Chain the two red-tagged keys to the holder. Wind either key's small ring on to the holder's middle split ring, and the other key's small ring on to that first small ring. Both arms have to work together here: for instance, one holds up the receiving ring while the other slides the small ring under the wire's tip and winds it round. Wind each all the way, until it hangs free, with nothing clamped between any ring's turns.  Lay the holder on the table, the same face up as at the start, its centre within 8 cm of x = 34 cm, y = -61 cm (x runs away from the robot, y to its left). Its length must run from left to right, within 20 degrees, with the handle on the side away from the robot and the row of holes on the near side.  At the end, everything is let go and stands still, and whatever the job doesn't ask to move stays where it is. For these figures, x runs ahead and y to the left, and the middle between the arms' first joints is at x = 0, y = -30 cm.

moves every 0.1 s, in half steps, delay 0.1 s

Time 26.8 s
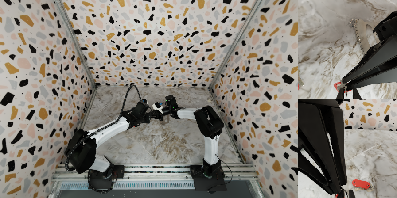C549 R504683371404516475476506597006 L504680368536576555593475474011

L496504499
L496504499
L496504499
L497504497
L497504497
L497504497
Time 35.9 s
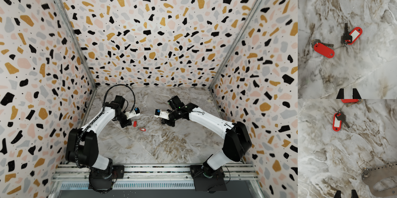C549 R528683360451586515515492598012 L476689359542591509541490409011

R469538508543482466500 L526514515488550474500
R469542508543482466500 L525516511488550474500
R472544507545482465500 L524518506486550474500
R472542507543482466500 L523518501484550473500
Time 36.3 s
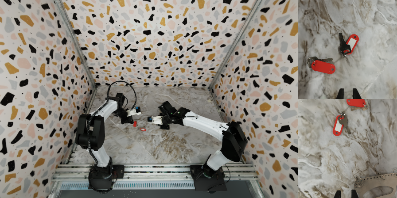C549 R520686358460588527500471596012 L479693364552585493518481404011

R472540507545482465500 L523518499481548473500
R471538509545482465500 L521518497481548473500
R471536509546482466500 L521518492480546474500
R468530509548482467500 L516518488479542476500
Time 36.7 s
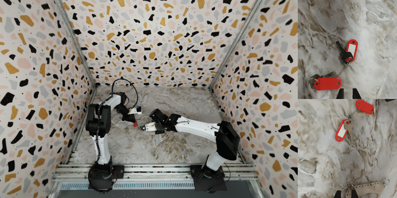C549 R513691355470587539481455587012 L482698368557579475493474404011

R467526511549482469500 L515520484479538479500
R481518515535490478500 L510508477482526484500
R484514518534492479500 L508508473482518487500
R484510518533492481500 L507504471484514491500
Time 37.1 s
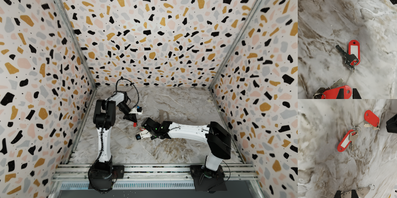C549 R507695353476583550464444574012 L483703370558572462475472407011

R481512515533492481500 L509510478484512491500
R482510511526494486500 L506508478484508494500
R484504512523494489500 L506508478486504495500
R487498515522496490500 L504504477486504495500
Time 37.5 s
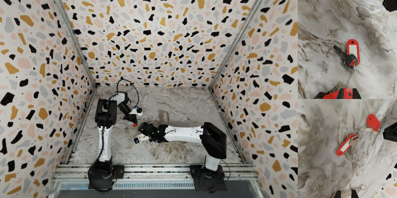C549 R504697353480578559454440565012 L483706370558570458469471409011

R485500514522496490500 L506506478487502497500
R482504511522496490500 L506510478486502498500
R484506510522496490500 L506512478486502498500
R488504511521496489500 L506514478486502498500
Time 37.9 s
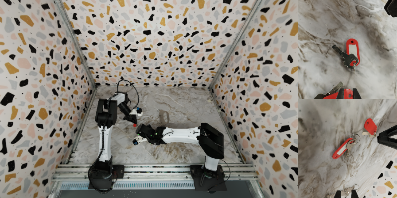C549 R502698352480575563448437558012 L483707370558570457468471410011

R494500513517498493500 L504510480487500497500
R497496516514500496500 L506506481489500498500
R500496516510502498500 L506502481489500498500
R501498514508504499500 L506502478489500498500
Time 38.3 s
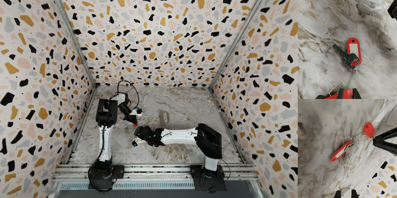C549 R500698353480573566445436555012 L483708370558570457468471410011

R502500513507504498500 L503502479487500499500
R502502510507504498500 L503502479486500498500
R502502507 L503500479487500499500
R502500504 L502500480487500499500
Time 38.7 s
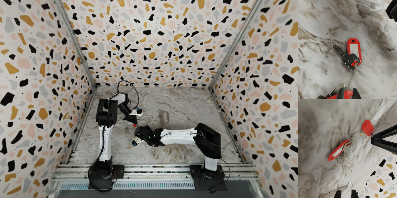C549 R501698354482571568446435554012 L483708370558569456468470410011

L500498484492500501500
L501498490
L500500494
hold
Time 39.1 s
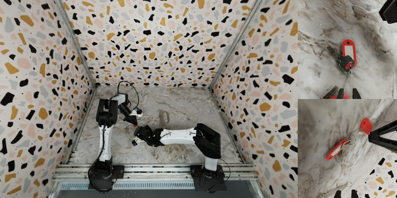C549 R501698354482570569446435553012 L483708368558567454468466411011

hold
hold
L504506496485498502500
L507512493469496505500
L507510495470496503500
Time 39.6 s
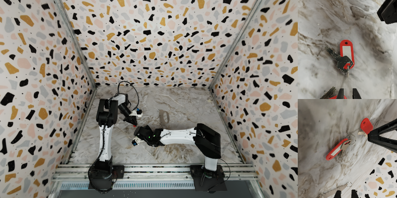C549 R501698354482570569446435553012 L483709367558565451468463413011

L510504495482496503500
L512494492492496503500
L512490495
L512496495
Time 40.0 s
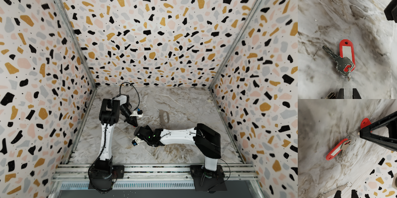C549 R501698354482570569446435553012 L484712366558560445470453417011

L512498495
L510498501
L510498504506498500500
L506494508508498499500
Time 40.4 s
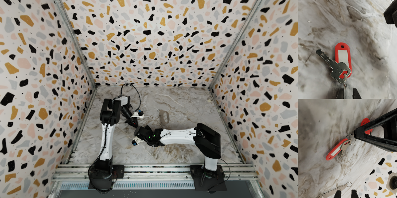C549 R501698354482570569446435553012 L486713364558558443470450419011

L505494510508498499500
L504492511507500501500
L505490512507500501500
L504490511509500502500
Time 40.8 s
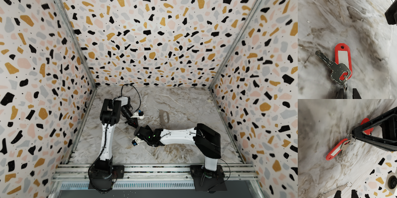C549 R501698354482570569446435553012 L486713363558558443470450419011

L504490511509500502500
L504490511507500501500
L502490513508500499500
L501492511508500499500
L499492510507500501500
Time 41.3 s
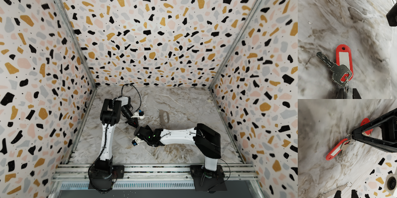C549 R501698354482570569446435553012 L487713364558559444471451418011

L500494506
hold
hold
L499504499
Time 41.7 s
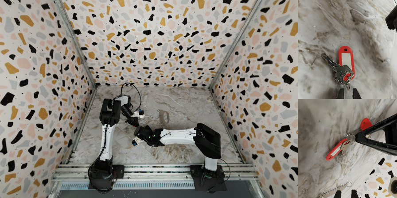C549 R501698354482570569446435553012 L487712365558560446471453417011

L499502499
L499502499
L497502497
L497504497
hold
L497502497
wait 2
L501502496514500493500
L504500496528498490500
L505500494528498490500
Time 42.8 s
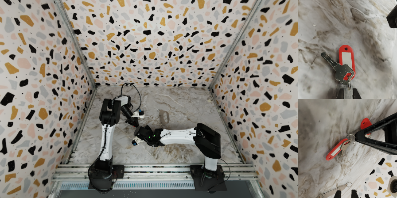C549 R501698354482570569446435553012 L486713363558562447471456415011

L510498506522498490500
L511502515515500492495
L510508506505500494495
L508504499502500494495
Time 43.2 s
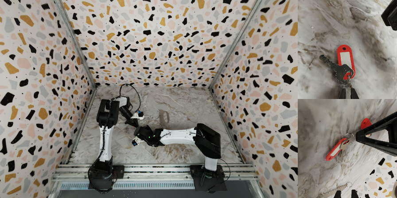C549 R501698354482571569446435553012 L487712364559566453470464412004

L507504498
L505504497
L505502497
L505502497
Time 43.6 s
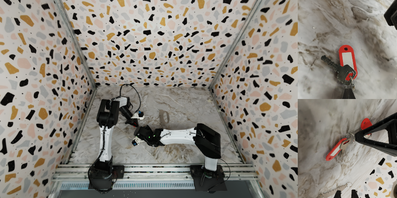C549 R501698354482571569446435553012 L487712364559566454470465411000

L506500500498498496505
L504500498
hold
hold
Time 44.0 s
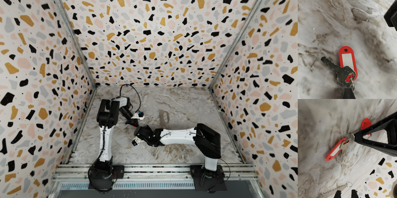C549 R501698354482571569446435553012 L487712364560565454470465411000

hold
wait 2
L500500500503504508500
L500498500505508518500
L500498500510512531500
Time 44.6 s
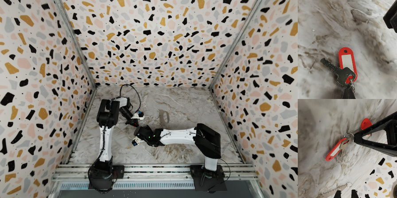C549 R501698354482571569446435553012 L488712364560565454469465411000

L496496504514514542500
L492492512520514547500
L487490518523514550500
L483492519523512550500
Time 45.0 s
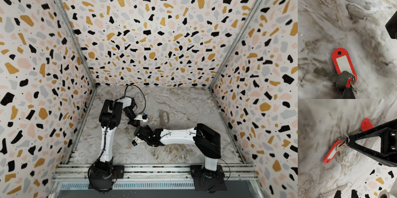C549 R501698354482571569446435553012 L490713361544575452466464413000

L483494519521512548500
L481494518520510547500
L481490518518508546500
L478488515515504535500
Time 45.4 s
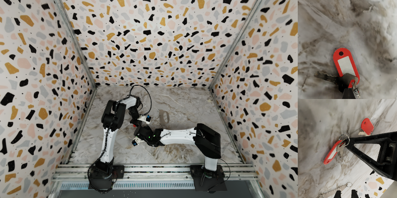C549 R501698354482571569446435553012 L491714362526585455466464413000

L478486515512500526500
L477486514508498518500
L480484514509498514500
L482484514508498512500
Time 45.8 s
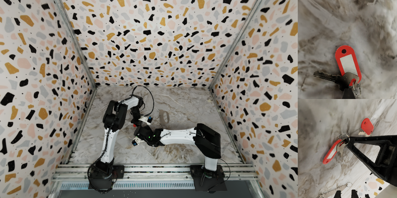C549 R501698354482571569446435553012 L490714362520587456467463413000

L485484514508498509500
L488484513506498508500
L492488509504498504500
L495494503
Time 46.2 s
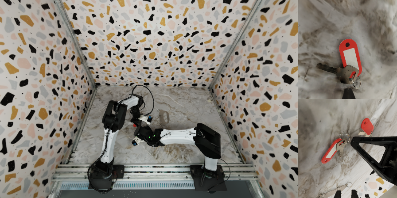C549 R501698354482571569446435553012 L489712364516590459469465412000

hold
hold
hold
hold
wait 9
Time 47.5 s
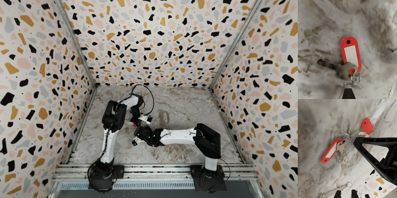C549 R501698354482571569446435553012 L489711364516590459469465411000

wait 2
L501498501500500500514
L501494501500500500510
L500494500496490496506
L500494500491480492500
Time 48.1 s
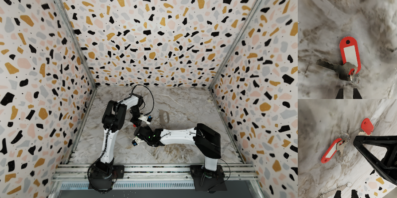C549 R501698354482571569446435553012 L489712363516590459470465411011

L500494497487470491500
L498494496484464488500
L502494494484462488500
L505494497484462485500
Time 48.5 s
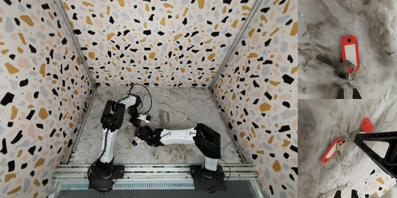C549 R501698354482571569446435553012 L487712363524586456480460411011

L508492499486462485500
L509490502488460484500
L509490505488460484500
L510488506489460482500
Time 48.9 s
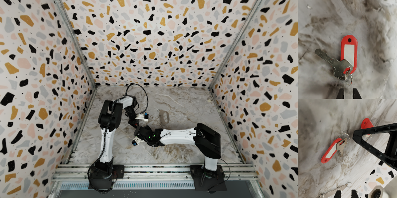C549 R501698354482571569446435553012 L487712361536581454494453412011

L510490509489460482500
L510490506488460484500
L510490509488460484500
L509490511490460484500
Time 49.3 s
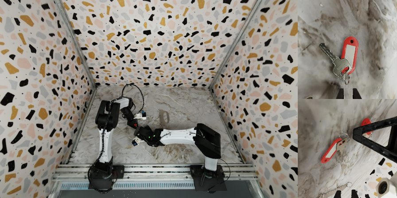C549 R501698354482571569446435553012 L486712360550575456510445417011

L509490511490460484500
L508490512490460484500
L511492515493472486500
L511496518499482489500
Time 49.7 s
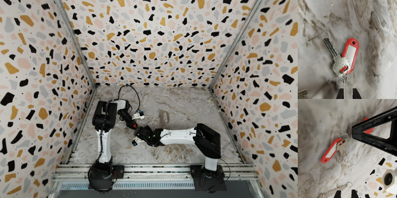C549 R501698354482571569446435553012 L486712359561569461522439424011

L514500515502490491500
L516506509501494493500
L513504506502496494500
L512502508502496494500
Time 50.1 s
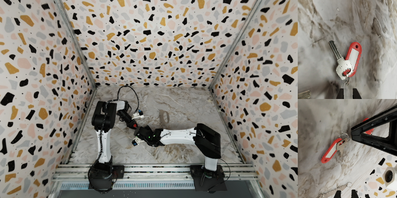C549 R501698354482571569446435553012 L487712360563568464523438425011

L507500507502498494500
L507498507502498494500
L507498507
L507498507
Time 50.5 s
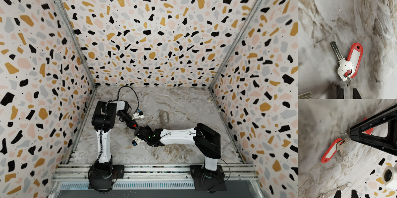C549 R501698354482571569446435553012 L487713360564568464524438425011

L506498505
L504498504
hold
hold
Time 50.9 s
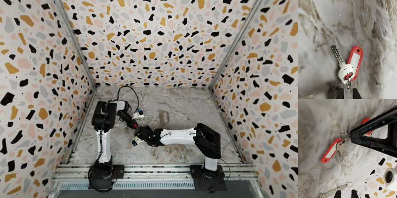C549 R501698354482571569446435553013 L488712361565567465523439424011

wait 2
L501504499
L504506498
L505508497
L508510494
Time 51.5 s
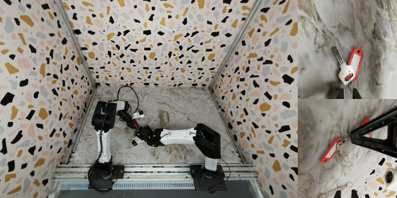C549 R501698354482571569446435553013 L488712361566567466523439424011

L507508493
L505506494
L504504496
L504504496
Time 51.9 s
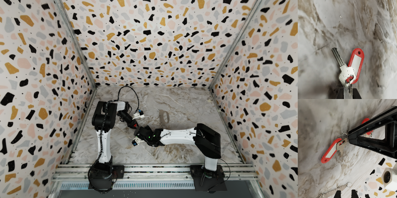C549 R501698354482571569446435553013 L488713361566567466523439424011

L504504496
L501504496
L501502496
hold
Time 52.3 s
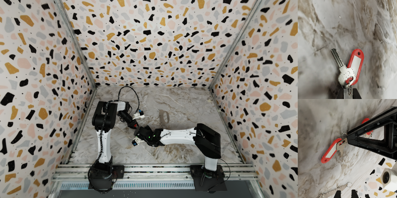C549 R501698354482571569446435553013 L489713361565567466523439424011

hold
hold
hold
L500500500499500501495
L500500500500500500495
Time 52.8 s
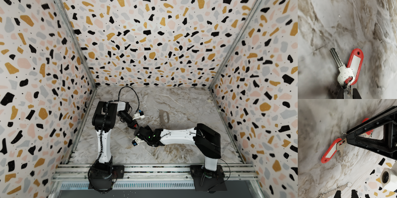C549 R501698354482571569446435553013 L489713360565567465523439424007

L499500501500500500495
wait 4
L499500501500500500505
hold
hold
hold
L500498500507506507500
L500496500513514512500
L501496501521520519500
